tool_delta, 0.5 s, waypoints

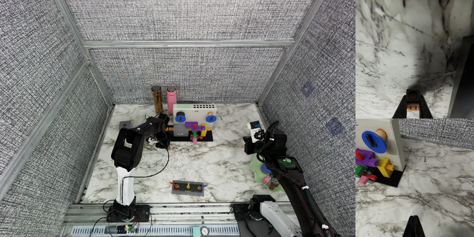R 335 671 412, -22 57 79, 97 1 26, 0. L -70 865 472, 25 97 -5, 23 -1 97, 15. Camera 887, 0 78 63, 100 1 0

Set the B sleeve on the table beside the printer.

R500500500500500500500 L500498502500500500527
